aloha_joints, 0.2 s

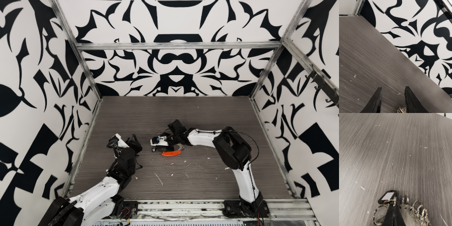R joints 44 125 79 -6 -35 -51, 309 122 45, -2 77 -64, 96 20 21, 2. L joints -26 55 10 33 -33 -47, 301 250 155, 97 10 -22, 22 -75 62, 33. Camera -128 61 899, 63 -1 -78, -1 -100 1
[-0.453, 0.968, 0.178, 0.569, -0.576, -0.815, 0.35, 0.770, 2.175, 1.382, -0.099, -0.609, -0.887, 0.02]

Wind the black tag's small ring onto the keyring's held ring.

[-0.453, 0.968, 0.178, 0.569, -0.576, -0.815, 0.36, 0.767, 2.216, 1.373, -0.095, -0.608, -0.908, 0.00]
